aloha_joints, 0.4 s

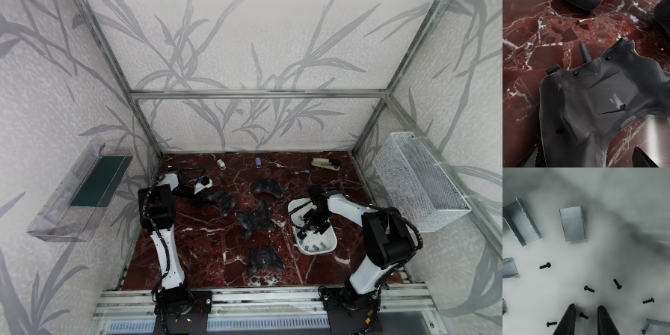R joints 14 102 58 -49 -7 -116, 263 -212 17, -8 11 -99, 77 64 1, 17. L joints 12 135 96 -58 53 89, 430 253 28, 8 -80 -59, -97 -19 13, 72. Camera -82 64 912, 62 -2 -79, -2 -100 0
[0.209, 2.360, 1.668, -1.005, 0.925, 1.561, 0.77, 0.251, 1.776, 1.005, -0.861, -0.123, -2.016, 0.18]

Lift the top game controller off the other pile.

[0.203, 2.270, 1.881, -1.306, 0.914, 1.606, 0.78, 0.249, 1.788, 1.011, -0.866, -0.117, -2.018, 0.00]
